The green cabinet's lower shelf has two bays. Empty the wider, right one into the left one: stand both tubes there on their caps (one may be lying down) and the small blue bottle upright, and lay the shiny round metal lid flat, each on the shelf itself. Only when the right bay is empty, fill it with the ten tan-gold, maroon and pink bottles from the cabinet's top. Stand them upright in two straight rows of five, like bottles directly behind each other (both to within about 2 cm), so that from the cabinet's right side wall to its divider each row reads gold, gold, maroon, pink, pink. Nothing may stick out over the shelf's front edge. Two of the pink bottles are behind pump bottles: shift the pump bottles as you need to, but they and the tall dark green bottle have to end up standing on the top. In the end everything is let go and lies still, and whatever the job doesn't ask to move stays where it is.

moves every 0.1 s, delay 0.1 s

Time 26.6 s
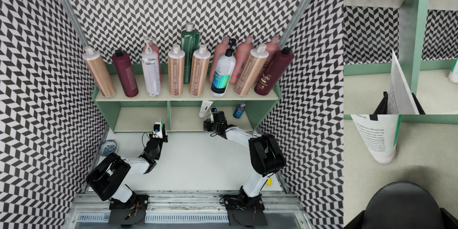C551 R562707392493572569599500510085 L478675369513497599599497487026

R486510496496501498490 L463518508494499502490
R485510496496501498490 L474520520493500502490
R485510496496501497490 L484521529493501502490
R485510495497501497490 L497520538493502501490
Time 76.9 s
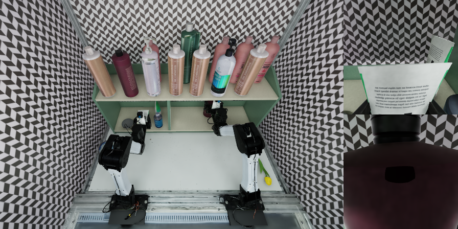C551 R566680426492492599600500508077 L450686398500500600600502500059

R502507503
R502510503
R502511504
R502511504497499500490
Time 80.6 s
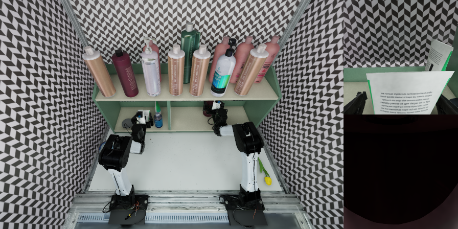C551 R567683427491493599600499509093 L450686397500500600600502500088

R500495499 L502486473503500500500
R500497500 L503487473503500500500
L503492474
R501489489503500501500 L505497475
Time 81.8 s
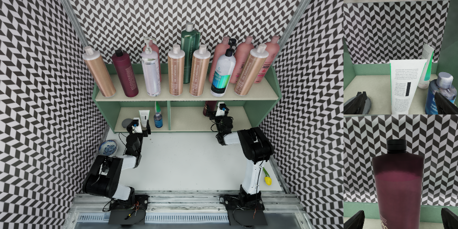C551 R569677408491487599600500509093 L447676377499497600600501501088

R503481455504500502500 L488485494494502499500
R503480455504500501500 L489483496495502499500
R502481456503501501500 L488480495496502499500
R502484457501502501500 L488477494496502499500
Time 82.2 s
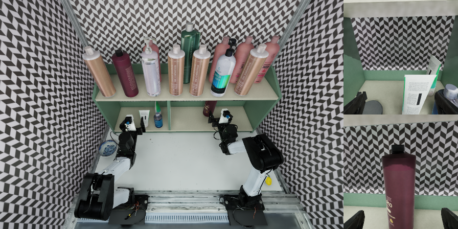C551 R570675393491487599600500509093 L441666375497496600600501503088

R496476459499502500500 L488475494497503499500
R490468461497502500500 L488475494497503499500
R485463473497502499500 L491481495497503499500
R484468484495503498500 L494485496496503499500
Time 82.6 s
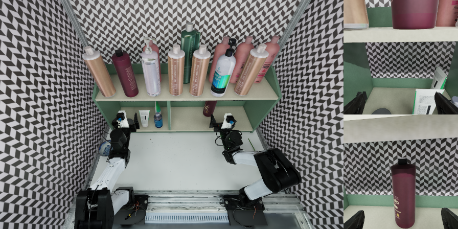C551 R566661377491482598599503510093 L434654373495494600600501505088

R484479494491504497500 L495487496496503499500
R488487500491503496500 L497491497497503498500
R488480498494503497500 L497489496498503498500
R487475496495503497500 L497487496498503498500
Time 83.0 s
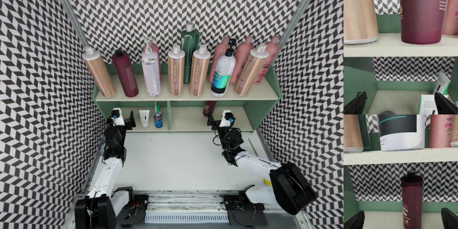C551 R561654375493486599600503508093 L431649372495495600600501505088

R481466494496502497500 L494481496499502498500
R486469494497502498500 L496483496
R489469494497502498500 L497483495500502499500
R488471494496502497500 L496485495500502499500
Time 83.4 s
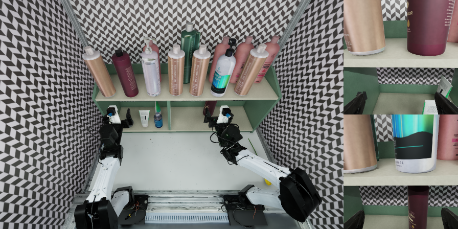C551 R555644374493486599600503508093 L428644371495494600600501505088

R483465492497502497500 L494481495
R487469492498501497500 L496483496
R487469493498502497500 L497482496501502498500
R485470494497502497500 L497483495
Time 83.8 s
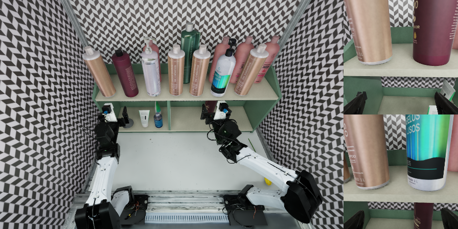C551 R549634372492487599600502508093 L425638371494492600600502506088

R478463493497501497500 L494480495501501498500
R483473496497501497500 L496482495
R484478498496501496500 L496482495
R484480498496501495500 L495483495500502498500
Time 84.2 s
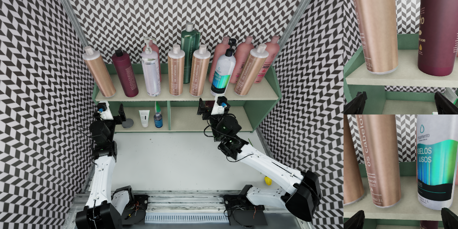C551 R543622370492486599600504508093 L422633370493490599600502507088

R478471496497500496500 L493479495
R484475495498500497500 L497484497500502498500
R485469500498501497500 L490477500500501498506
R483463506498501496500 L481471503499500498506
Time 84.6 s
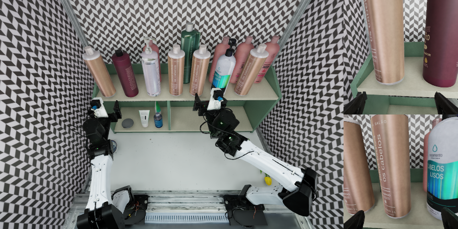C551 R537613368491485599599504509093 L419626369492488599600502508089

R482463516497501496500 L477469512
R486472521496500495500 L481474520499501497500
R493491517495500494500 L493492518498503497500
R496504511495500494500 L499504511497503496500
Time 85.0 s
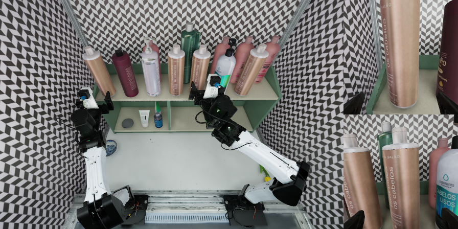C551 R531599373493485599600504508093 L410614374489485598599502511093

R498508505496499495500 L502507503497503497500
R498504502497499496500 L503503500498502497500
R499502501498499497500 L503503500498502498500
R499501501498499497500 L502503500498502498500
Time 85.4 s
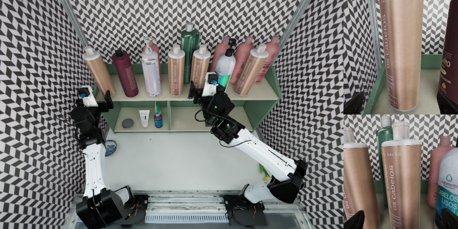C551 R531601374493488599600502508093 L410615374490486599599501510093

L502502500
R499498501
hold
L500497499
